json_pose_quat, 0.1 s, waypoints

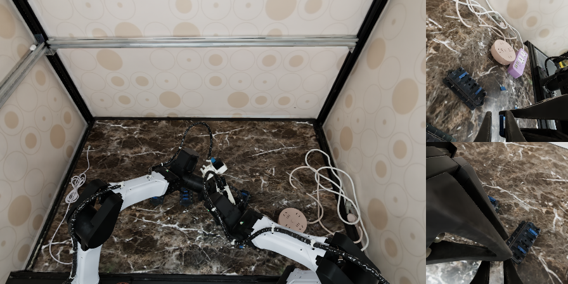R 273 -121 114, 73 5 -69, 20 -97 14, 16. L 296 -115 123, -18 -88 -45, -83 -10 54, 15. Camera -100 -74 929, 62 -1 -79, -2 -100 -1
{"right": {"position": [0.273, -0.121, 0.114], "rotation": [0.023, 0.910, 0.123, 0.396], "gripper": 0.016}, "left": {"position": [0.296, -0.115, 0.123], "rotation": [0.492, 0.720, -0.453, 0.185], "gripper": 0.015}}

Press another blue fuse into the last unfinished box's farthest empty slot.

{"right": {"position": [0.275, -0.119, 0.116], "rotation": [0.020, 0.906, 0.118, 0.407], "gripper": 0.009}, "left": {"position": [0.293, -0.113, 0.123], "rotation": [0.494, 0.725, -0.448, 0.172], "gripper": 0.016}}
